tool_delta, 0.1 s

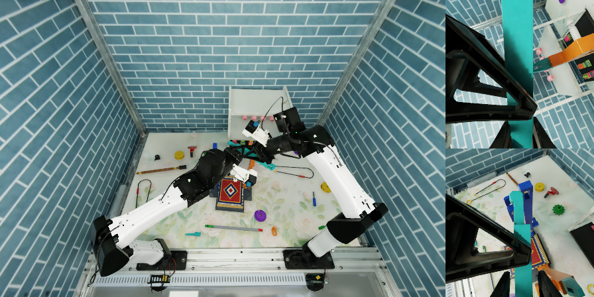R 100 539 418, -71 66 24, 40 9 91, 31. L 69 530 425, 59 18 78, -32 95 3, 22. Camera 892, 0 78 63, 100 0 0

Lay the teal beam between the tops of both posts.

R499500501500500500496 L500500500500500500478
